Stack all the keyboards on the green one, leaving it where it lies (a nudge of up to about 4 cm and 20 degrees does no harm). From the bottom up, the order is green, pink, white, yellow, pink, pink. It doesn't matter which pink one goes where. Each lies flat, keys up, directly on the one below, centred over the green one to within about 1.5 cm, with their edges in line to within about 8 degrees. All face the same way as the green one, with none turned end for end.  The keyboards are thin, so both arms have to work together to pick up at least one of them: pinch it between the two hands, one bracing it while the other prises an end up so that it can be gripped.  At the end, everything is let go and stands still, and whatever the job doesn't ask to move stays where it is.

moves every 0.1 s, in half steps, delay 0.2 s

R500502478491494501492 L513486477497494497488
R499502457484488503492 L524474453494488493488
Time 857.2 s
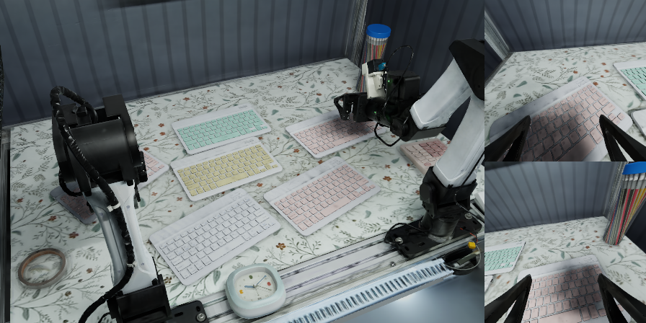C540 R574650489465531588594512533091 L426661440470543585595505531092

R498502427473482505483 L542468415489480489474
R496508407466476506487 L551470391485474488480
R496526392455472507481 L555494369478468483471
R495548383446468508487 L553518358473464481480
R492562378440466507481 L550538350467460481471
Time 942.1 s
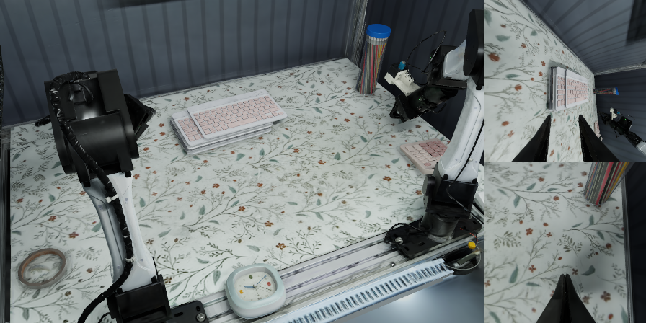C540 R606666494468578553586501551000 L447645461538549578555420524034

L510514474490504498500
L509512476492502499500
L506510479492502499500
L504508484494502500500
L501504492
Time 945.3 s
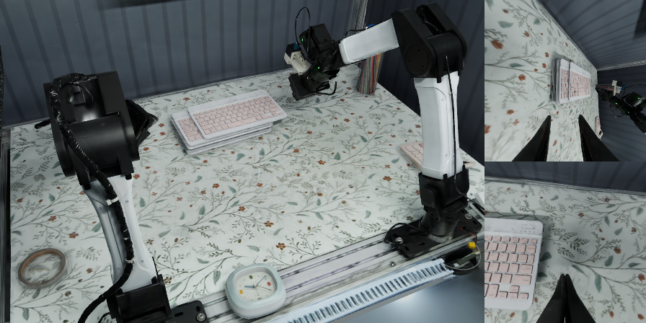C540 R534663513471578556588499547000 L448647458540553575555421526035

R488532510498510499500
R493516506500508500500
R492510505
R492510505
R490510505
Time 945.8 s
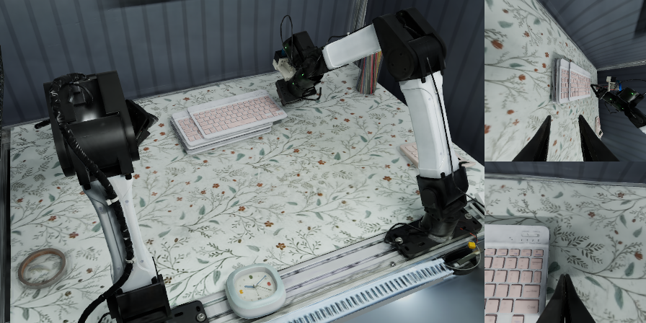C540 R533667514474579555590499544000 L448647458540553575555421526035

R490510505
R493510502
R497504503
R499498504
R499496504
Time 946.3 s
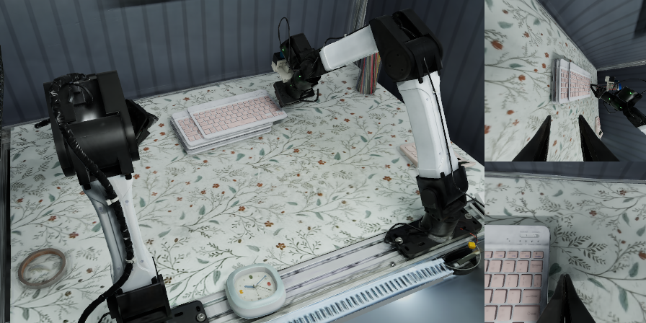C540 R532668514475579556590499543000 L448647458539553575555421526035

hold
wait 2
R491500495
R483500487
R476500485
R474500484
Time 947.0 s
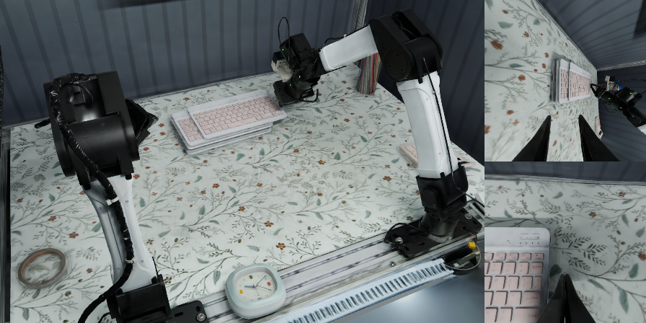C540 R531668514475579556591499542000 L448647458539553575555421526035

R475500486
R475502486
R470504482
R465508479
R467510475
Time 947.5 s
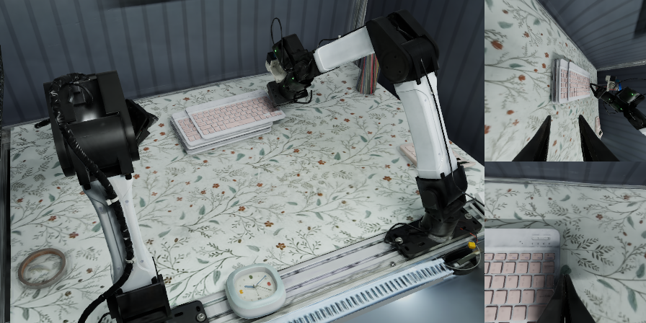C540 R526667513475578558591498542000 L448647458539553575555421526035

R469512474494498498500
R474514473493498497500
R477514475493498497500
R481516476493498497500
R485516477493498497500
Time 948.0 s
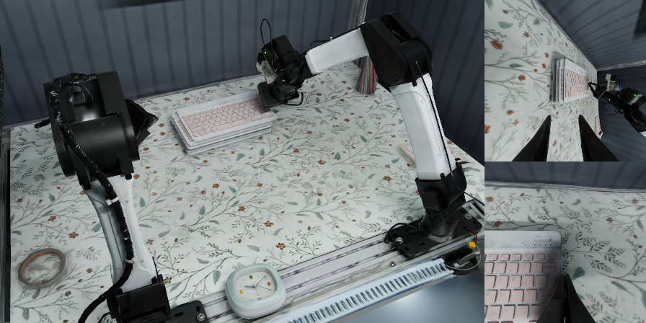C540 R519666510474577559591498542000 L448647458539553575555421526035

R490516481493498497500
R494516483493498497500
R497516484493498497500
R497516484493498497500
R499516485493498497500
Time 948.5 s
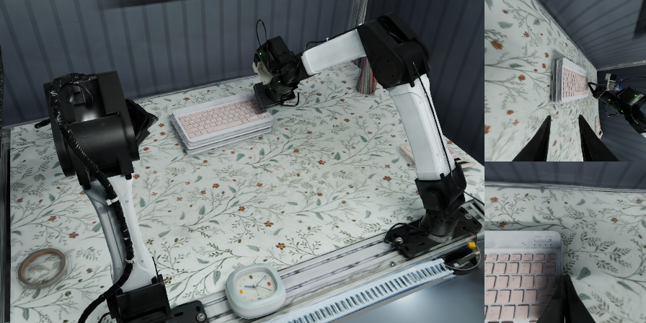C540 R518666510474577559591498542000 L448647458539553575555421526035

R499516485493498497500
R499514485494498498500
R499512487494498498500
R500510489
R499510491
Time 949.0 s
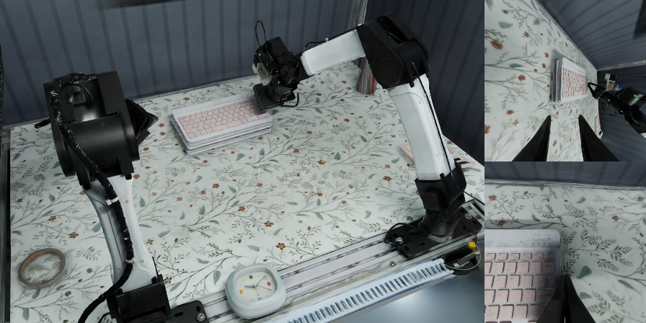C540 R518667509475578558591498542000 L448647458539553575555421526035

R500508494
R500504496
hold
hold
hold
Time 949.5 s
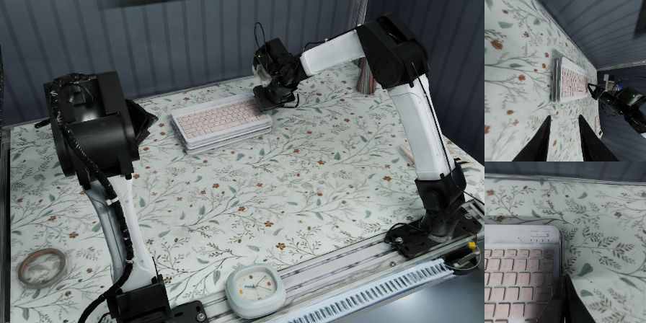C540 R518668508475579556591498542000 L448647458539553575555421526035

hold
R516496508
R533492514
R566472518
R591450519
R619416512506500500540
R624378506512500502540
R615376483516498504540
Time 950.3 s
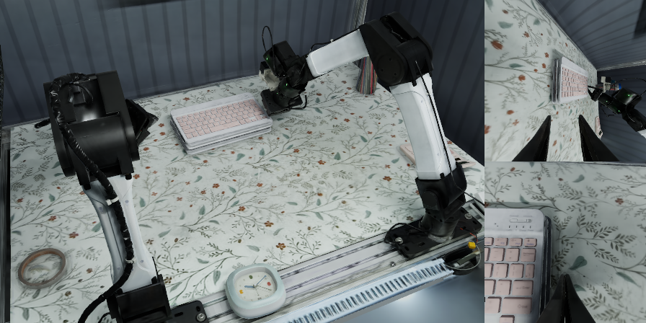C540 R528670507476583551591500542015 L448647458539553575555421526035

R604396466514496503540
R585434461511496500540
R568456468507498498524
R542468486509498499508
R529470498509500499500
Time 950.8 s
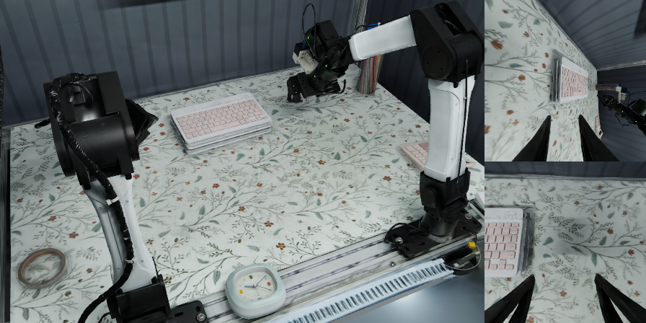C540 R546656501474581553590501543088 L448647458540553575555421526035

R521468508511500500500
R519464511511502500500
R519464511511502500500
R519464511511502500500
R517468511511502500500
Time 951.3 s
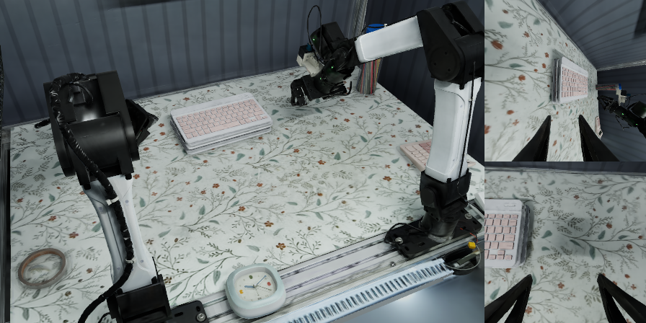C540 R548656499474581552590501544090 L448647458540553575555421526035

R511478506508502501500
R505494504
R503502503
R500502504
R500500506
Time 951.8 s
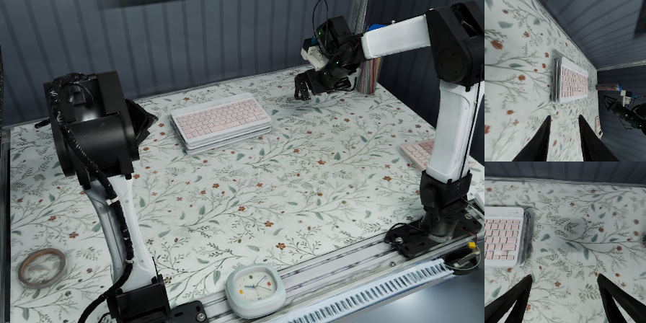C540 R549652500474579555590500544090 L448647458540553575555421526035

R500500504
hold
hold
hold
hold
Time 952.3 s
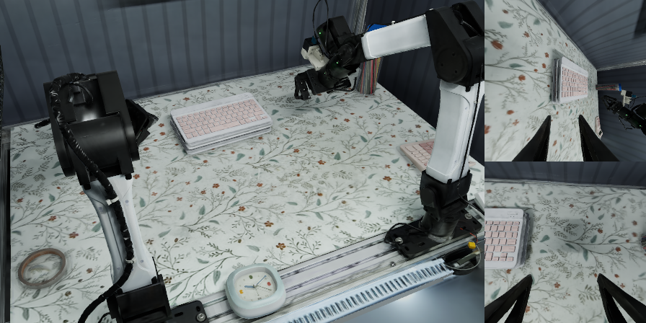C540 R549651501474578556590499543090 L448647458540553575555421526035

hold
R500504500
hold
hold
hold
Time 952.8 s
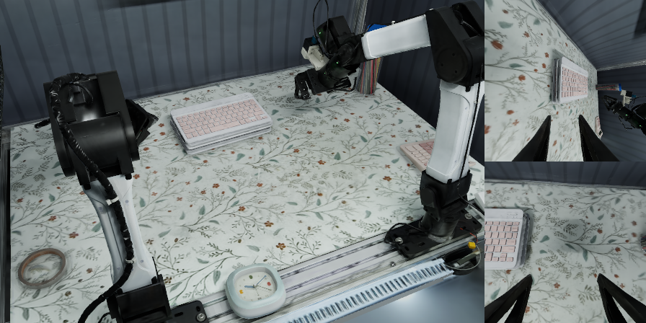C540 R550651501474578556590499543090 L448647458540553575555421526035

hold
hold
hold
hold
hold
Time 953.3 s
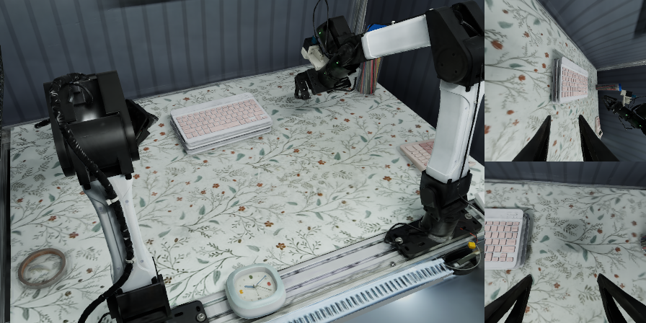C540 R550651501474578556590499543090 L448647458540553575555421526035

hold
hold
hold
hold
hold
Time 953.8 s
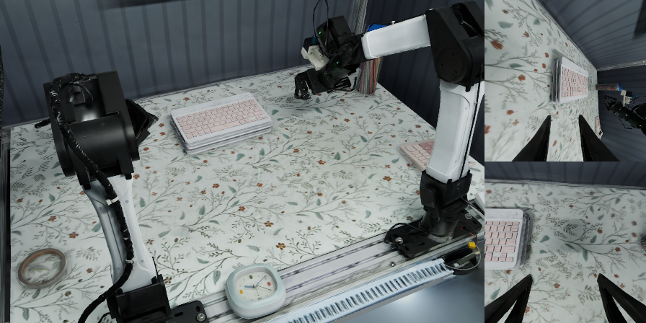C540 R550651501474578556590499543090 L448647458540553575555421526035

done
